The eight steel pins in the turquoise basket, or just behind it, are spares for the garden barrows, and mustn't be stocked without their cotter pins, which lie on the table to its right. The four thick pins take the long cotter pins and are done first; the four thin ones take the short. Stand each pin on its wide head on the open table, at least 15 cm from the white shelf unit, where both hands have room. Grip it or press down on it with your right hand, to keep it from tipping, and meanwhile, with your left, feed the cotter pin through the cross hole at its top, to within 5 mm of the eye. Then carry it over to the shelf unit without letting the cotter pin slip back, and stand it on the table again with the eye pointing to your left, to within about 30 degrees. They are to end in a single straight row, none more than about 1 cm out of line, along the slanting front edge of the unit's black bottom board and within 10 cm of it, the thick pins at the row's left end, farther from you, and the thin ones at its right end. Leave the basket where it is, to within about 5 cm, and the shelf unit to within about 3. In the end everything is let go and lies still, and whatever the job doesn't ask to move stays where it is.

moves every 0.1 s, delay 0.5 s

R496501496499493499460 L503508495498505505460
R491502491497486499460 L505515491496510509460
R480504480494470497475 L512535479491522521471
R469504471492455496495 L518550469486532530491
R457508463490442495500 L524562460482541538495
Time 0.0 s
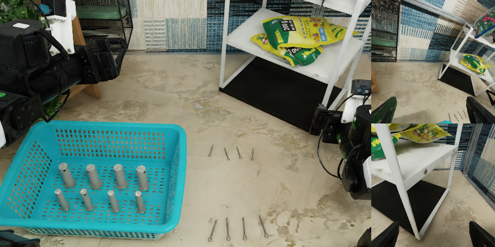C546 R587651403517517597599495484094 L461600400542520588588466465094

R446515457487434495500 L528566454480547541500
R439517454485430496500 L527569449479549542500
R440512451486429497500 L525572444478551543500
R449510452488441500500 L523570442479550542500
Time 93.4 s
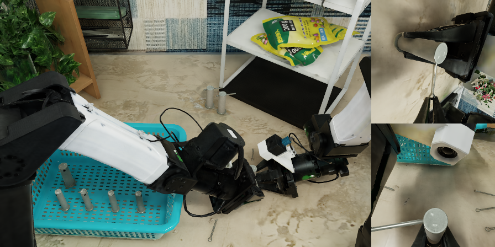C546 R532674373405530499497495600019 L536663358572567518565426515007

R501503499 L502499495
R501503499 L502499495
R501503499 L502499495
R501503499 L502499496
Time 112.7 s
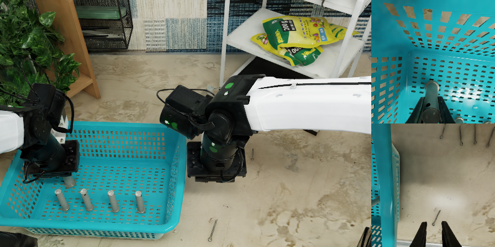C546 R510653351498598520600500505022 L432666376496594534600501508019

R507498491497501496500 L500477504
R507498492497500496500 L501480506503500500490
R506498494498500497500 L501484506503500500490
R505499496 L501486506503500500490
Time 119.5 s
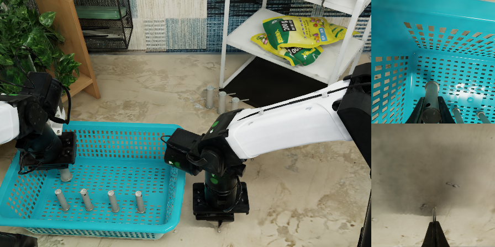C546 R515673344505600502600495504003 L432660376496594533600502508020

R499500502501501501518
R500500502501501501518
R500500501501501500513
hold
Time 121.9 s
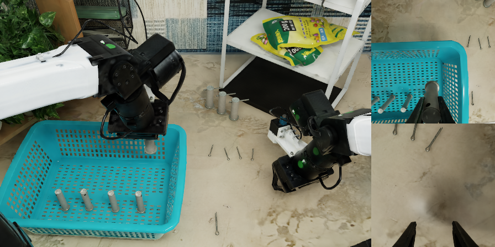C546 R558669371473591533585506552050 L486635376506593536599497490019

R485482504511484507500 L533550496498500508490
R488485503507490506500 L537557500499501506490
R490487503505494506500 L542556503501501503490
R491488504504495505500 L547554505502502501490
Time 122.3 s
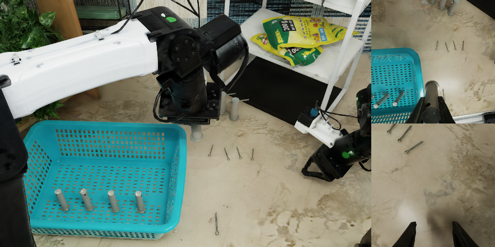C546 R570670381455582535565503576050 L507628376509593536599495488019

R494489504503497504500 L541547506
R496491504502498503500 L533541505503501500490
R498495502 L516530505
R499498500 L505522505
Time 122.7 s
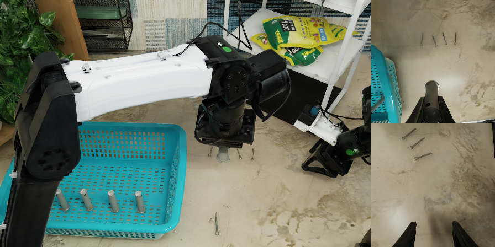C546 R568668383447577535552497585050 L522647373503595532599502483020

L498516504502498501490
L495516503502498502490
L490520501501498504490
L489521500500498505490
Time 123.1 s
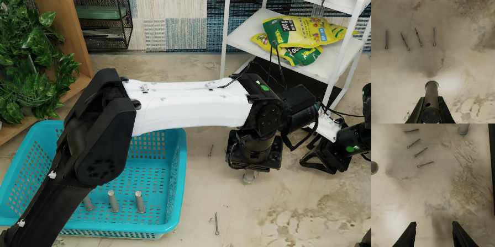C546 R567666384443574536550496587050 L534660373506595532598501480020

L489519500500498505490
L489517500500498505490
L488516500500498505490
L487515499499498506490
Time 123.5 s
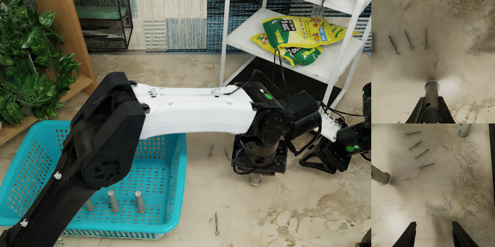C546 R566665384442574536550497587050 L537663374509594534598498480020

L487514499499498506490
L487513499499498506490
L487513499499498506490
L487512499499498506490
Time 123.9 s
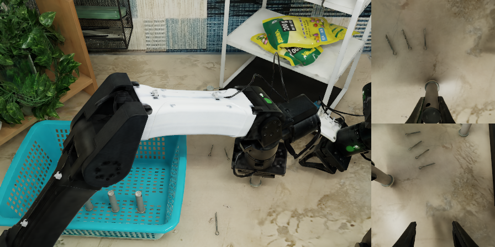C546 R566665384442574536550497587050 L537665374509594534598497480020

L490509500500498504490
L493504500
L494504500
L494504499
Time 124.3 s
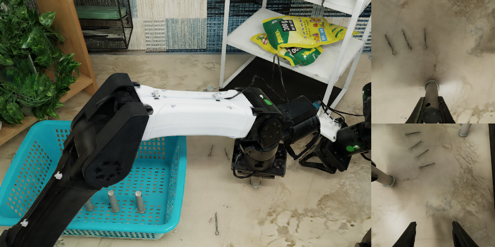C546 R566665384442574536550497587050 L537666374509594534598498480020

L494504499
L494504498
L494501498499500502526
L494498498499500502526
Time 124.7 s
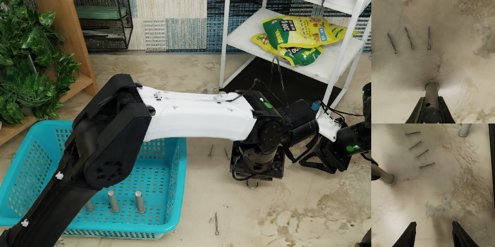C546 R566665384442574536550497587050 L536667374507593535598500482020

L495494498499500502522
L497488499
L498484499
L500480500
L502469497499500499500
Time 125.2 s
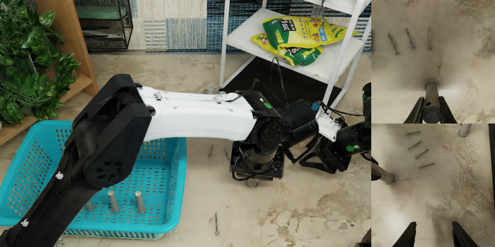C546 R567665384443574536550497587050 L535668374506593535598501482043

L502460494
L502452477495498499478
L500452458491497499478
L494459440486495500488
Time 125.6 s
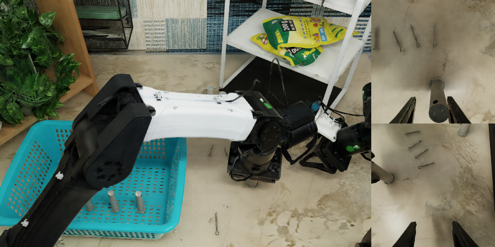C546 R567665384443574536550496587050 L534667374503594535598503482044

L488468430483494501500
R491501501501497504500 L473490436481492501500
R483502503502494508500 L464507447481490499500
R464505501505486518500 L455526457481490498500
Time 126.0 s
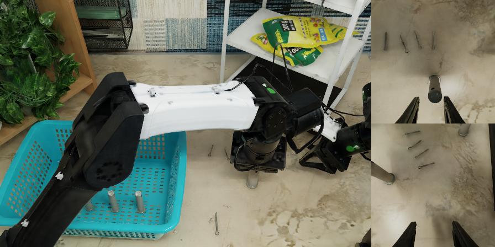C546 R567665384443574536550496587050 L535658373504594534599502484029

R447508497507478527500 L463535465482490495500
R444508479509472533500 L480528475486492492500
R449506461511470536500 L493517484489493490500
R463501456511475532500 L507501491494495488500
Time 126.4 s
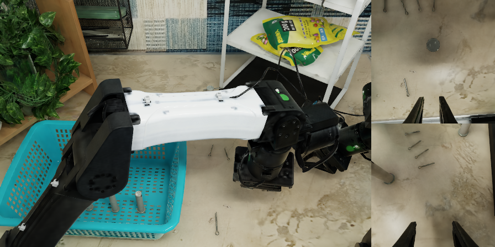C546 R566665384442573536549496587050 L531656355498598522599505488023

R473497460510480527500 L511490495496497489500
R482494473508487519500 L512488497498498491500
R488494483505492513500 L509490497498499493500
R492496486501495509500 L506496496498499494500
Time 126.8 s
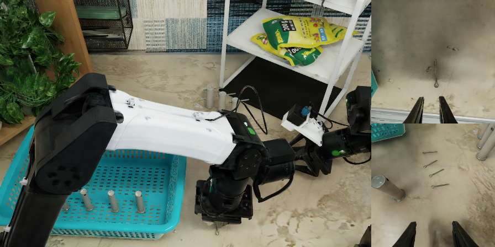C546 R552670383420554525530501595050 L512672345489599504599511497023

R494499486498497507500 L504502496497499495500
R494500486496497505500 L503503496497500496500
R495501487495498505500 L504501496497500496500
R496501488495499504500 L504499496497500496500
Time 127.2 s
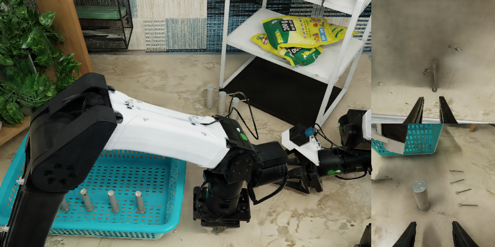C546 R547670377409537517516493599050 L514673344494600503600506499023

R497501491496499503500 L502498496497500497500
R498500495 L501497496497500498500
L502495496497500498500
L502495495497500498500
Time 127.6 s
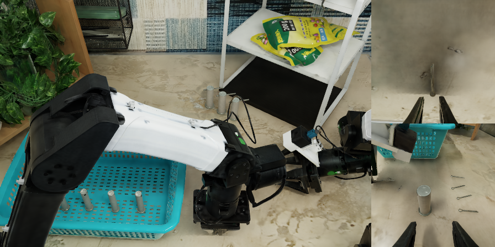C546 R546669376407534516514492599050 L514675344496600503600504499023

L501495495497500498500
L501495496497500499500
L501495497
L500495498
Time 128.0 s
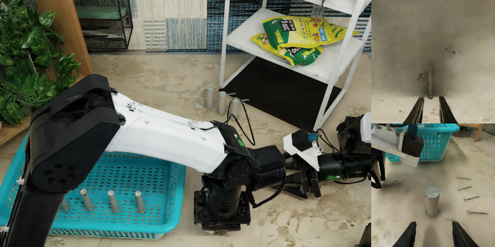C546 R545670374406531514513496599050 L515676344497600504600503499023

L500495499
L500495500
L500495501
L501495501
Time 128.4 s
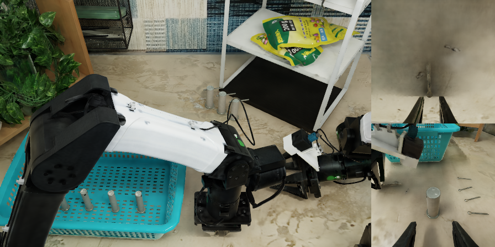C546 R545670374406531513513496599050 L515676343498600501600502499023

L502496502
L503497502
L502499502
L501500501
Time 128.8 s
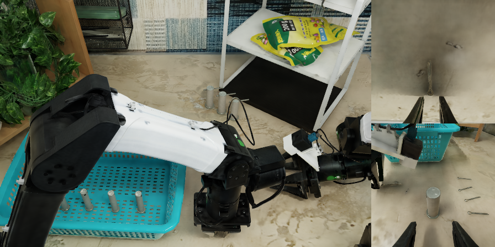C546 R545670374406531513513496599050 L515676343497600500600503499023

hold
hold
hold
L498503499500499500500
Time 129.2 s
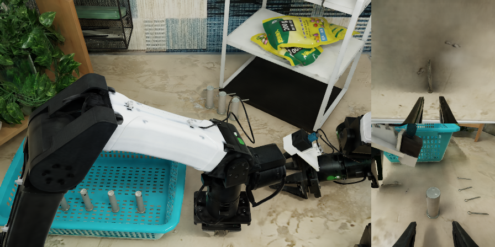C546 R545670374406531513513496599050 L515675343498600500600502499023

L497506498
L496507498500498500500
L496509498
L497511498
L498511498
L499512499
L498511498
L498510499
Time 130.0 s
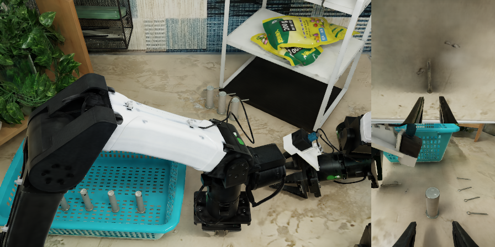C546 R545670374406531513513496599050 L515675343498600500600502499023

L497510498
L497509498
L496509498
L496509498
